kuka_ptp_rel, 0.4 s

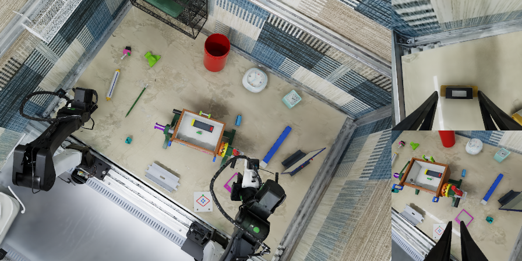R joints -2 64 68 -63 -24 -24, 265 -249 239, 48 38 -79, 50 -86 -11, 17. L joints 21 68 25 -28 -26 -54, 170 450 30, 9 51 -86, 98 -18 0, 69. Camera 163 -126 1189, 16 9 -98, 53 -85 0

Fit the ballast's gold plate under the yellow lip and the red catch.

R: GRIP(15.5)
L: PTP_REL {A1 0.34, A2 0.68, A3 -0.42, A4 1.40, A5 0.01, A6 0.40}
